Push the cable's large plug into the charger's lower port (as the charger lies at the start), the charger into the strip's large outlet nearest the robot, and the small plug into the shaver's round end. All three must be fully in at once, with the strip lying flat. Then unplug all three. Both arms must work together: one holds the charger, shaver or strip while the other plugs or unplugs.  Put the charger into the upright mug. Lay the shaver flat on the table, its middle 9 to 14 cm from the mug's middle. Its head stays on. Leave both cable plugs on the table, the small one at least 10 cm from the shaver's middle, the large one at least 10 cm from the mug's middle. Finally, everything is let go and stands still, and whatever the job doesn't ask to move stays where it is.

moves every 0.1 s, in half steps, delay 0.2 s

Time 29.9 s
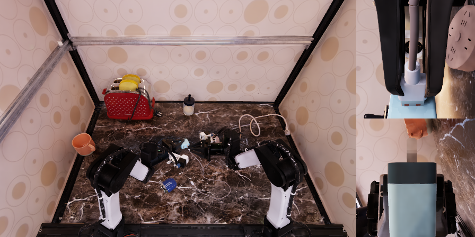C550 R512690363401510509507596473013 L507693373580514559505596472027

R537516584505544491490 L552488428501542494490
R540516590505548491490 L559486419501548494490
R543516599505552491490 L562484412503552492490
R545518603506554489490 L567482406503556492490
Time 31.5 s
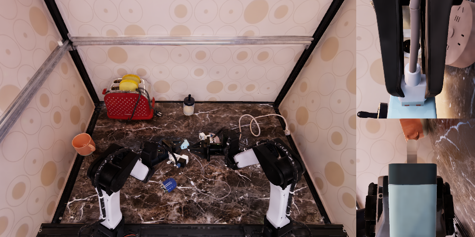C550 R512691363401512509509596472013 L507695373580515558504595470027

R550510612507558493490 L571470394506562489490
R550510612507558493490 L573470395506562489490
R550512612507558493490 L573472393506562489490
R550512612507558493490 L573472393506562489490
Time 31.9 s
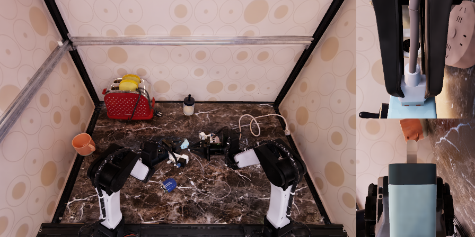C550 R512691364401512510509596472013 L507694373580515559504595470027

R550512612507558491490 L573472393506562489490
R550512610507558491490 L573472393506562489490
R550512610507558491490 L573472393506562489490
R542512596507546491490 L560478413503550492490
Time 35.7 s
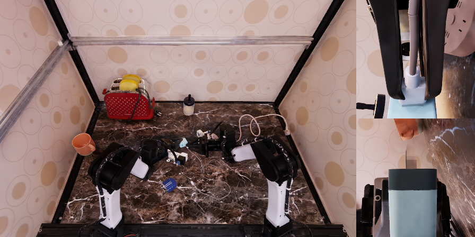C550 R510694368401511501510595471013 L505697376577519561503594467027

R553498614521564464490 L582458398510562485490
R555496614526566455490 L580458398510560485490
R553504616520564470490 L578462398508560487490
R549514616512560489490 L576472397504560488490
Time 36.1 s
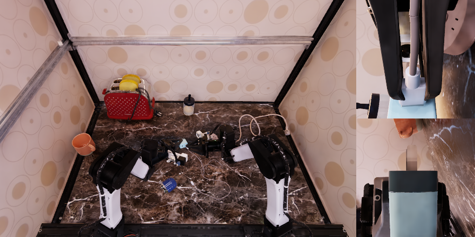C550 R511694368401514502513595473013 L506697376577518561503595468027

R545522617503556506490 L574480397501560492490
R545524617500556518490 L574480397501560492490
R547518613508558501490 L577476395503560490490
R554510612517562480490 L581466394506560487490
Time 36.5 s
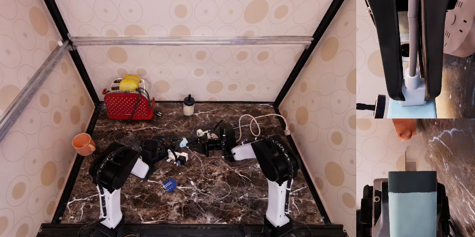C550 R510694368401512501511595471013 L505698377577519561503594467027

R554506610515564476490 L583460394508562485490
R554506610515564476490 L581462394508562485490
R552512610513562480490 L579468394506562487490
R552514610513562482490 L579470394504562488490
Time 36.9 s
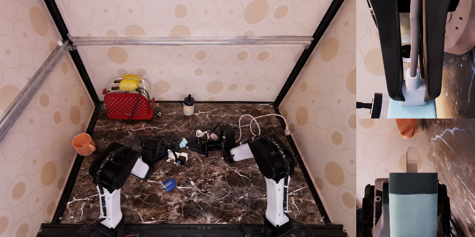C550 R510694368401512501511595472013 L506697377577518561503595468027

R552514612512562483490 L579470396504560488490
R552514612512562483490 L579470396504560488490
R552514612512562483490 L577470395504560488490
R552514612512562483490 L579470396506560489490
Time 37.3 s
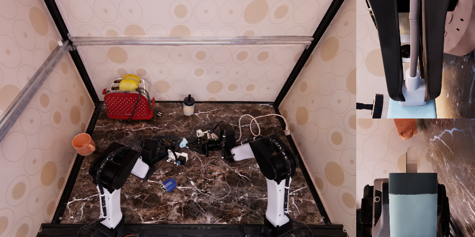C550 R511694368401513501512595473013 L506697377577519561502595468027

R539510586510548487490 L559476419503546490490
R526506560507532491490 L542484445503532492490
R527506556505532493490 L539484447503532494490
R514504532503518496490 L524490469501518496490
R503500506500504500490 L505498493500504498490
R502500502500502500490 L505498495500502500490
R503500504500502500520 L507498495
R503500504500502500520 L507498495
R503500504500502500516 L507498495
R503500496 L502494498
R503500496 L502494498
R503500496 L502494498
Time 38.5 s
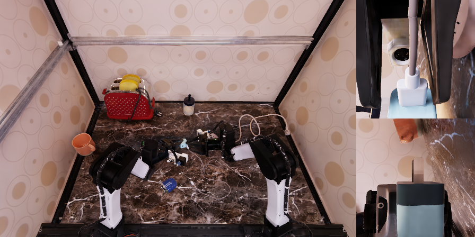C550 R510694369401513503512595472032 L506698376578519560502595468027

R512500498 L502494498
R523498497 L502494498
R547494496 L502494498
R571492497498500498500 L502494498
R584486503495502489493 L508494501497498496490
R576472492492496485493 L503494510491490493490
R558464486487490478492 L511494520480482485490
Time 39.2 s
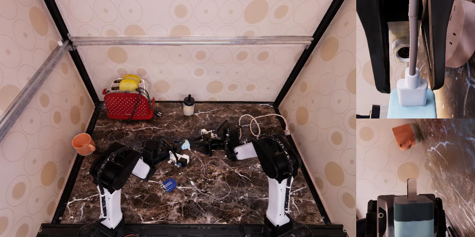C550 R520696374402517510513594469029 L510697373581519556501594467027

R550466489479490473495 L525492526470476480490
R550476487470492468493 L536492531463472477490
R555486481463496463495 L538500535455468476490
R558490475459496462493 L533510537447464475490
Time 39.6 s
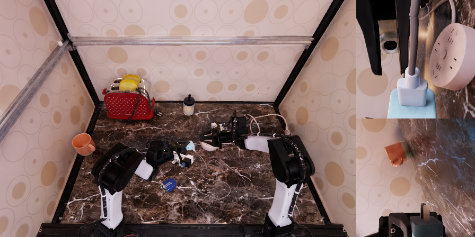C550 R529691380406531512526591466019 L517695372583517554509591458027

R556490475458498464495 L531518537443462474490
R556496475456500464494 L531524538443462476490
R556508475452502463500 L531530538440462478490
R554508477450502463500 L531534540440462478490
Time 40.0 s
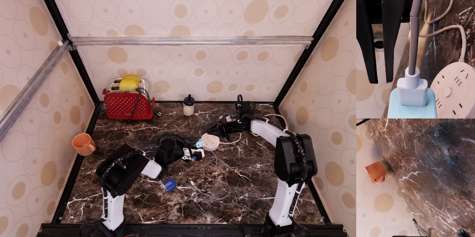C550 R538686385416552512543579456010 L528691372582517556524577441027

R553502479450504465500 L531536538440462478490
R551496479452504467493 L529538538442462480490
R552494475454506468493 L529540538442462480490
R538496469459504476500 L522548543448464483490
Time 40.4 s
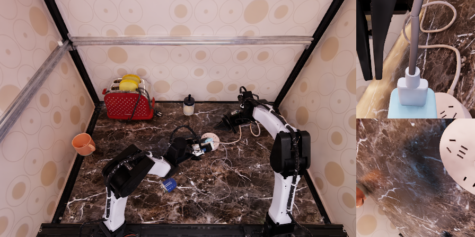C550 R547686391430571508555561443000 L538690373580520557538556427027

R525500461464502485500 L514554544453466486490
R512502457467500493500 L498556542465470493490
R501502460474500500500 L490556541472472496490
R495498465479498505500 L486550541480474499490
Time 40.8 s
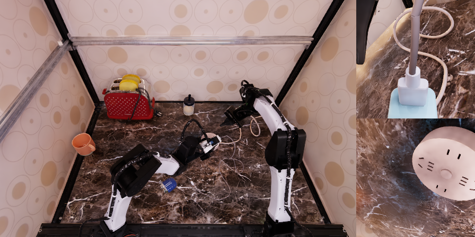C550 R553685392441581503561547436000 L545693374577525558549535420027

R492496467483498510500 L488544541484476500490
R490494470485498510500 L488542541488478500490
R487494474486498512500 L487538539490480501490
R487494480488500511500 L487538539492480501490
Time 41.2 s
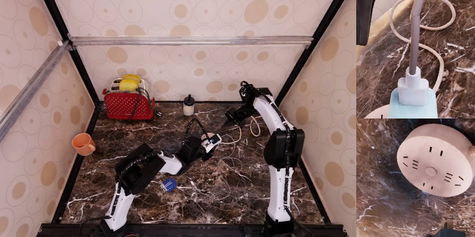C550 R554686390443582499562543434000 L547697376576528559553527419027

R488494486492500511500 L487538537492480501490
R491496491495500507500 L485532536494482501490
R495498495497500506500 L483526534496482503490
R496502497 L481520534497482504490
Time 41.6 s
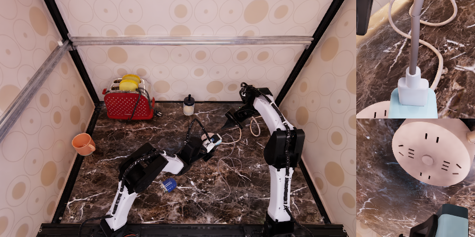C550 R553685388440580496561542433000 L548700377575529559554523419027

R498502498 L481518534499484504490
R500504498 L480520532499484504490
L480522532499484506490
L480520528499484506490
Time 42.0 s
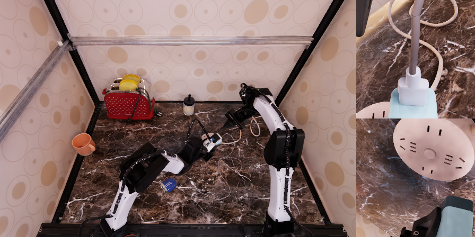C550 R553685387439579495560542432000 L548700377575529559555522419027

R501498504 L485512520499488504490
R501498504 L488506515500492502490
R501498504 L493502509
R501498504 L495502505
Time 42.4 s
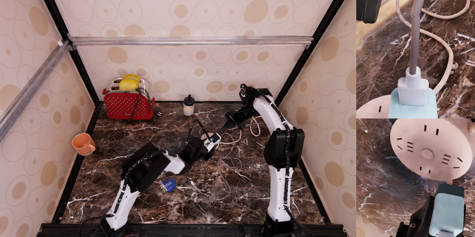C550 R553685387439579495560542432000 L547702380571531563559523422027

L496502503
hold
hold
hold
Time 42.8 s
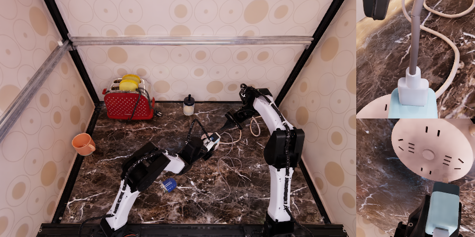C550 R553685387439579495560542432000 L546702380570531564560523423027

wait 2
L502502502
L501504506500504500490
L501504510
L500504512
L503500506
L506498501502506500490
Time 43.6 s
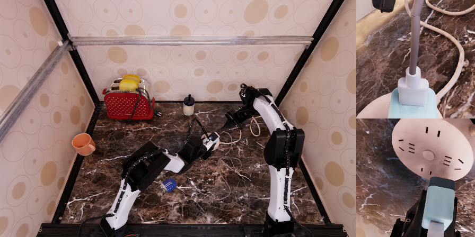C550 R553685388439579495560542432000 L545704382570531564560523424027

L506496497502506500490
L504496497
L504496499
L504496499
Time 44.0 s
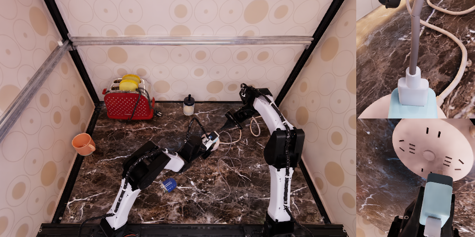C550 R553685388439579495560543433000 L545704383570531564560523423027

L504496499
L502498498
hold
hold
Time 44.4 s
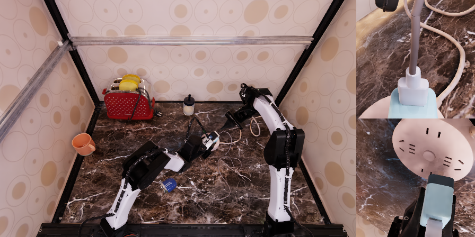C550 R553685388439579495560543433000 L546703383571531563559523422027

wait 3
R493516505500500498500
R486532512503502496500 L500502502
R475558523503502494500 L502502502498500498490
R468582526503506492500 L502504502
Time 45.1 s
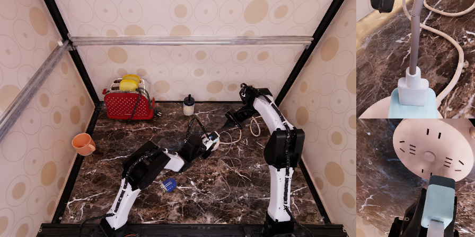C550 R553685389439579497560544433000 L546703383572531563558523422027

R462582525503504494500 L502504502
R460592529501506492500 L504502503
R463592537505506493500 L504500503499498496490
R467584532503506492500 L504498503
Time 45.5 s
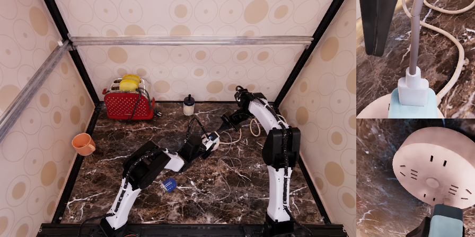C550 R549695392442581499561543433000 L546704383571532562558523422027

R473582523501506494500 L504500503
R476576517501506496500 L505500505497498494490
R483566508 L505498505497498494490
R485556504 L505496505497498494490
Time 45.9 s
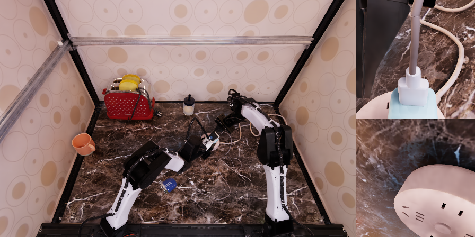C550 R546705396444583503561543433000 L546705383571532562558523422027

R488540500 L506500503499498494490
R488530496 L506506503
R496548485489500492500 L505510505
R503566474482500485500 L506510503
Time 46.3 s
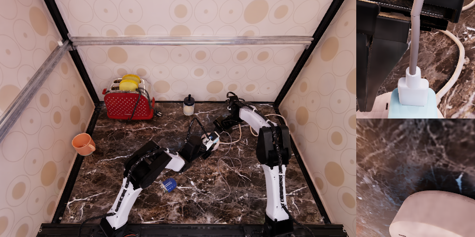C550 R545709398444583505560544433000 L546706383571532562559522422027

R506574471480500483500 L504512503
R508570469480500483500 L502512500
R509566467480500483500 L502512500
R511572465478502481500 L500512500
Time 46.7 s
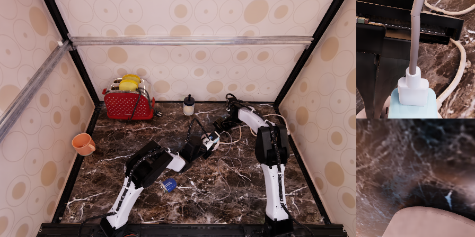C550 R546712397446584503561541432000 L547706384572530563559522422027

R513578463476502481500 L500512500
R513582461475502478500 L500512500
R516588460475502478500 L500512500
R518592456473502476500 L500512500
R518592456473502476500 L502512500
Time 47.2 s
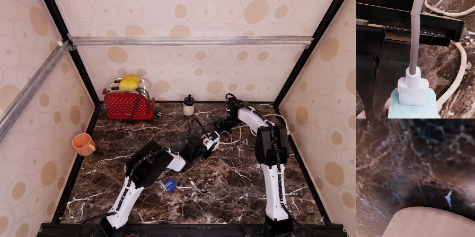C550 R546712397447585503561541432000 L547706384572529563559521422027

R518592456473502476500 L502512500
R518592456473502476500 L502512502
R518592458475500476500 L502510502
R518592456475500476500 L502510500
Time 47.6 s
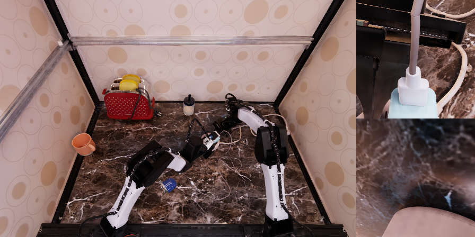C550 R546712397447585503561540432000 L548706385572528563560520422027

R518592456473502476500 L502510500
R518592456473502476500 L500510500
R518592456473502476500 L500512500
R518592456475500476500 L500512500
R518592456475500476500 L500510500
R518592456473500478500 L500510498
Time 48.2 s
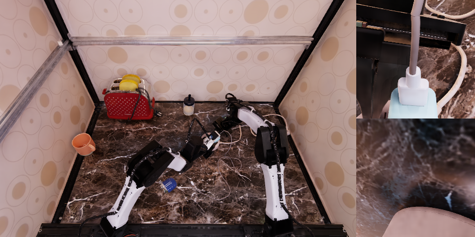C550 R546712398447585503561540432000 L548706385572528563560520422027

R518592454473502478500 L498510498
R516592454473502478500 L498510498
R516592454473502478500 L498510498
R516592454473500478500 L498510498
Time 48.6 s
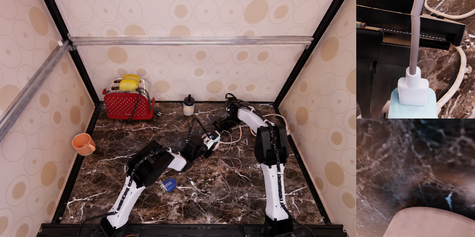C550 R546712398447585503561540432000 L548706385572529563560520422027

R516592454475500478500 L498510498
R518592454475500478500 L497510496496500501490
R518592454473502478500 L495510495494498499490
R516592454473502478500 L495512495490496497490
R516592454475502478500 L495514493485496492490
R518592454475502478500 L495516493481494489490
R518592454475500478500 L497516494479494489490
R516592454475500478500 L497520494477494491490
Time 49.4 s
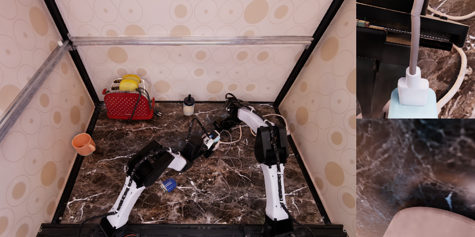C550 R546712398447585503561540432000 L548706385572529563562516423027

R516592454475502478500 L495522493477494491490
R516592454473502478500 L497522492478496495490
R516592454473502478500 L497524492480496497490
R516592454475500478500 L497524490482498500490
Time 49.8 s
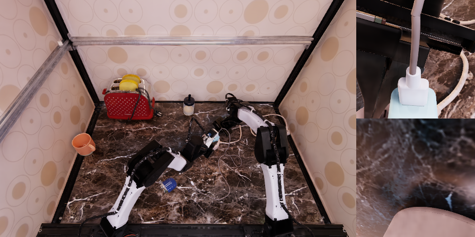C550 R546712398447585503561540432000 L548706386571529564565507425027

R516592454473500478500 L497524490486500502490
R518592454473500478500 L495524489488500502490
R516592454473502478500 L495524489489502505490
R516592454473502478500 L495524489489502505490
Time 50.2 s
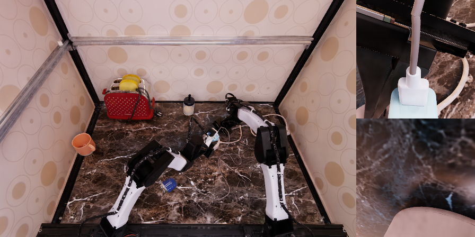C550 R546712398447585503561540432000 L548706386571529564566504425027

R516592454473502478500 L497524490489502505490
R516592454475500478500 L497522490489502505490
R516592454475500478500 L497522490491502505490
R516592454473500478500 L497520490492502503490
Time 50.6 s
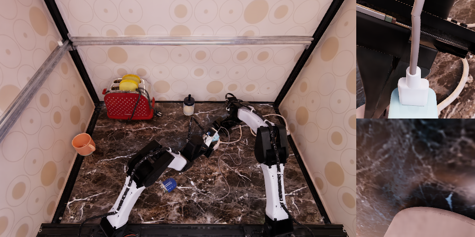C550 R546712398447585503561540432000 L548706386571529564567503425027

R516592454473502478500 L497520490492502503490
R516592454473502478500 L498520486499504510490
R516592454473502478500 L498522482506508517490
R516592454475500478500 L496524481507508521490
R516592454475500478500 L494524481509508521490
R516592454473500478500 L494524483498504512490
R516592454473502478500 L492524483488500502490
